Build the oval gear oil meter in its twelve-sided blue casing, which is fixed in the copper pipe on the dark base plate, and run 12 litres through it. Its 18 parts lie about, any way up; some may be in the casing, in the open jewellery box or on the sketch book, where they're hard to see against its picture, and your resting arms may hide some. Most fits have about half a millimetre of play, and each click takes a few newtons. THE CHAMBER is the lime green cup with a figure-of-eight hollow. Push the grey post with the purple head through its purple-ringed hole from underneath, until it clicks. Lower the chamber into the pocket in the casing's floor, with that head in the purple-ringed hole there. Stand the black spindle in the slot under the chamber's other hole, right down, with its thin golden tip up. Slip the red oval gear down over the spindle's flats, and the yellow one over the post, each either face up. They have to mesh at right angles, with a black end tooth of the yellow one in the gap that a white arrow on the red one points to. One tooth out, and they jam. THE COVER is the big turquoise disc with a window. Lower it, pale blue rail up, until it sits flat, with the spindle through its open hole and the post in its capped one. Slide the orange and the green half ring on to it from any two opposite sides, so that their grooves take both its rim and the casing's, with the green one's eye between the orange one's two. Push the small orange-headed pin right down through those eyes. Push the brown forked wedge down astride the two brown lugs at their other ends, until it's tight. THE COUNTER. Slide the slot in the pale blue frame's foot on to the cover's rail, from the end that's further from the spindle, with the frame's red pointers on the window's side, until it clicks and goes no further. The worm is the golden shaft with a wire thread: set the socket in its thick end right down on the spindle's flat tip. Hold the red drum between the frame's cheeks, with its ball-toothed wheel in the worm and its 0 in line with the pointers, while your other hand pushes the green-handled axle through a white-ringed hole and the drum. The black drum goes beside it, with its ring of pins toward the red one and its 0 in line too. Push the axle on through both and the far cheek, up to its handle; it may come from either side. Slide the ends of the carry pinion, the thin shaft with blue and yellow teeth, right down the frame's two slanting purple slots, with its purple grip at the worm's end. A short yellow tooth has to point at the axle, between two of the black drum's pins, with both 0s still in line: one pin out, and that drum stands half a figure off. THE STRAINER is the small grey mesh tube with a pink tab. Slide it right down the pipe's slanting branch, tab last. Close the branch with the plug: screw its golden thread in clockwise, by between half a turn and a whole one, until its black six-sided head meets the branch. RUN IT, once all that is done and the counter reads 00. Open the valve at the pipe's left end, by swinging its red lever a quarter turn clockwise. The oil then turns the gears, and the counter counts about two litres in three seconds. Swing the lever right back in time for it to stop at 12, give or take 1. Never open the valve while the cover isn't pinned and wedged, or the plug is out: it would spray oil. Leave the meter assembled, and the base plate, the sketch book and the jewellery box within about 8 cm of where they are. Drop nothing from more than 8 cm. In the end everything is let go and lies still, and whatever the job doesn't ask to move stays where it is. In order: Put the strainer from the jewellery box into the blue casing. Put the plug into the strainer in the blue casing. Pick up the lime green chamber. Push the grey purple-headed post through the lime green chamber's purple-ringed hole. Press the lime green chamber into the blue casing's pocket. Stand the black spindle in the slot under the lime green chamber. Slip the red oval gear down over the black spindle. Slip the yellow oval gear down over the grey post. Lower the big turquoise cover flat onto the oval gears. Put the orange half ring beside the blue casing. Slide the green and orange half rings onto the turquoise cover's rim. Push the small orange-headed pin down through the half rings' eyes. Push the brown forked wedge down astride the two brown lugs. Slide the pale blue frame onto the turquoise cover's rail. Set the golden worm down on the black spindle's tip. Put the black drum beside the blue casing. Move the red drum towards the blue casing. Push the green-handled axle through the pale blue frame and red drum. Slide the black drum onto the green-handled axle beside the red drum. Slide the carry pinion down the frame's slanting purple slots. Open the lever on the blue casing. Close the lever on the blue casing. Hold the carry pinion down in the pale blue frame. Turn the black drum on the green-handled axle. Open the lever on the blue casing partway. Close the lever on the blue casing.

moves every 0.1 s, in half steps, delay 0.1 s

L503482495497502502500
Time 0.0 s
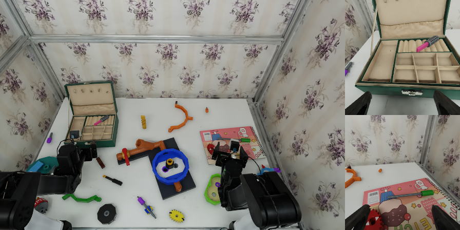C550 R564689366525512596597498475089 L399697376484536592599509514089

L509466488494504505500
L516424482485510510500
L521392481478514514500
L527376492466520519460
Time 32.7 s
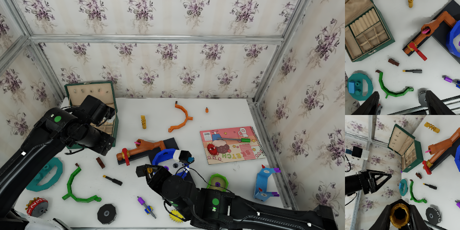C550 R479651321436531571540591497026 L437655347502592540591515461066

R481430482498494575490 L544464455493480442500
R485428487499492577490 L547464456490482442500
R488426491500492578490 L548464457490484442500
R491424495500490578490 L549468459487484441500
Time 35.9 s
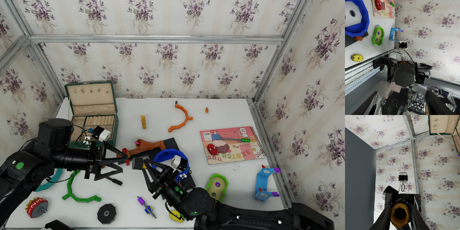C550 R477641321428475565463593494026 L464636318593537507537407507066

hold
hold
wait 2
L514506502
L527508502
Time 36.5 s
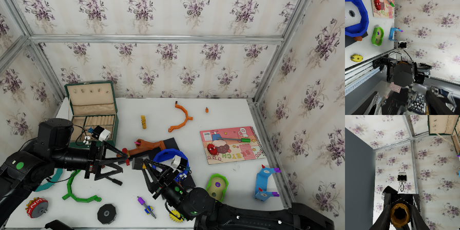C550 R477641321428476565463593494026 L464636318593537507536407507066

L527508502
L526508507
L524508514502492503500
L524510514502492503500
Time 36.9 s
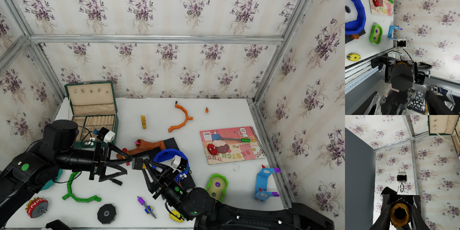C550 R477641321428476565463593494026 L468637317593536505536407507066

L524512514502494503500
L521512517502492503500
L520510515502494503500
L518508514502494503500
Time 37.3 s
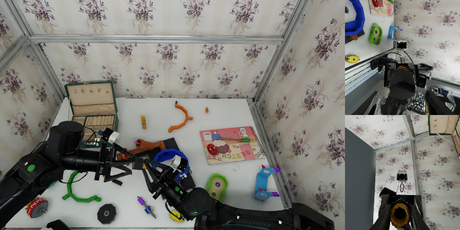C550 R477641321428475565463593494026 L471638317593537506536407507066

L518508514502494503500
L513508513502494503500
L509508511502494503500
L506506511502494503500
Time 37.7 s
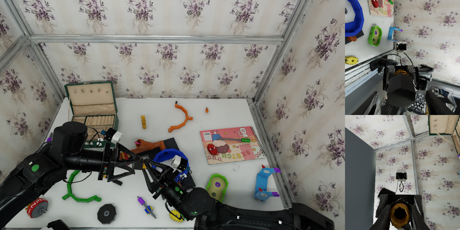C550 R477641321428475565463593494026 L473638317593537507537407507066

L505506509
L503506508
L503506508
L502504506
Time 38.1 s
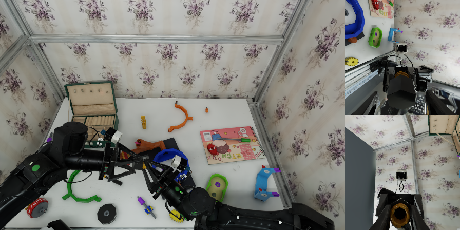C550 R477641321428475565463593494026 L473639318592537508537407507066

L502504503
hold
hold
hold
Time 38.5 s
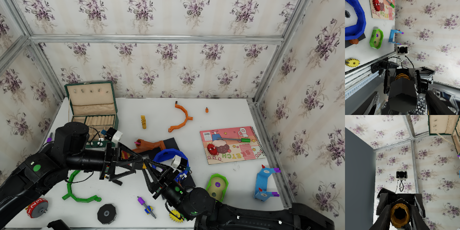C550 R477641321428475565463593494026 L474639319592538510538408507066

hold
L500500500500502500466
L500500500500502500466
L500500500500500500483
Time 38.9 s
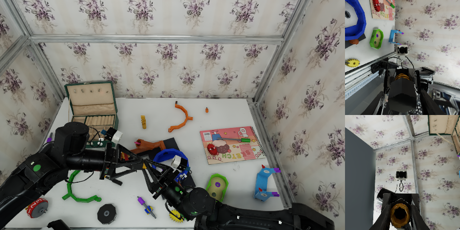C550 R477641321428476565463593494026 L474639319592538510538408507042

hold
hold
hold
L500498500500500500466
L500498500500500500466
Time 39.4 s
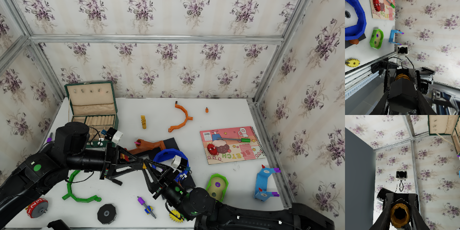C550 R477641321428476565463593494026 L474639319592538510538408507034

L500498500500500500467
L500498500500500500467
L500498500500500500467
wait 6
R499502498
R500504497
R500504500500500500516
R501504502500500500516
R500502500502500499515
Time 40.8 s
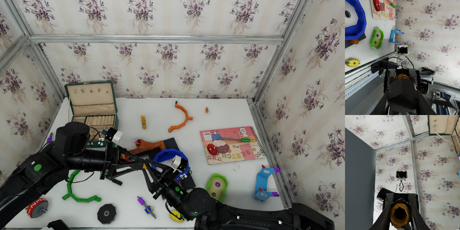C550 R477641321428476565463593494033 L474640319592539510538408507034

hold
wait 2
R512504486
R523510474
R534512466
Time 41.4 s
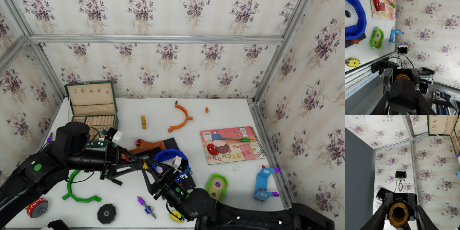C550 R478642320428476565464593494041 L474639319592539509538408507034

R538510468
R526510482 L502504529503490500490
R512512496496504495500 L506510559507480502490
R501516504497504492500 L509514582510472503490
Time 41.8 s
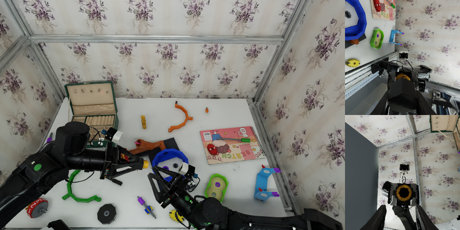C550 R484642315427472563460592495041 L474640320591539511539408507034

R498516504497504492500 L497520599511460501490
R498514504497502492500 L483524602513452500490
R497512502498502494500 L482520575512462499490
R498510501 L463532557503460498490
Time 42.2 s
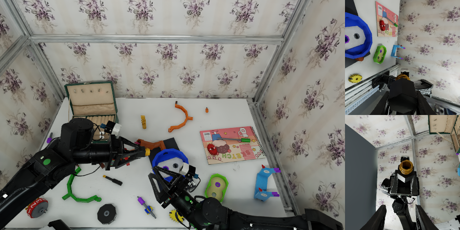C550 R484643315427474564462593495041 L474643332587540527539408509034

L443536544502458496490
L446532535499464496490
L439532520496466495490
L437536511491468495490
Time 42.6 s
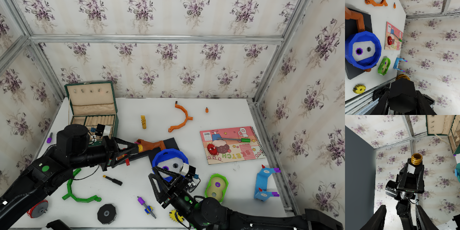C550 R484644315427476564464593494041 L466648337581540542537409516034

L431548506486468495490
L428556503478470494490
L427566501471474495490
L436570497469478496490
